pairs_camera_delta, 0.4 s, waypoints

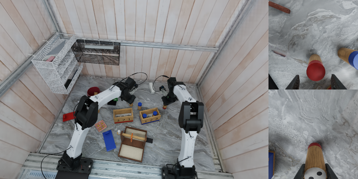R 247 108 978, -7 53 84, 90 -34 29, 29. L -31 80 970, 21 37 91, 80 46 -37, 48. Camera 880, 2 -64 -77

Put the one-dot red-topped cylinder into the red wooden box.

R: position x=+0 y=-13 z=-15 rotation rx=+0.2 ry=+0.0 rz=+0.0 grip=-10 | L: position x=+5 y=+7 z=+17 rotation rx=+0.2 ry=+0.1 rz=-0.1
